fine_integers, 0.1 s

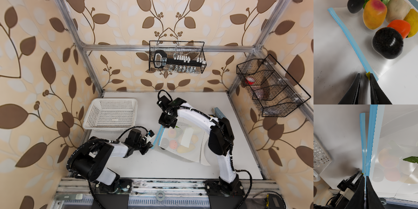R 321 20 123, 7 22 -97, -34 -91 -23, 3. L 240 111 20, 34 -61 -71, -81 -57 10, 20. Camera -123 62 889, 63 1 -78, 1 -100 0
32111,1978,12303,-28640,5191,-378,263,24031,11064,2038,22998,-11379,8669,1980

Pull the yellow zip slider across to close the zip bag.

32111,1978,12303,-28640,5191,-378,0,23455,11254,1962,23101,-11217,8608,1361
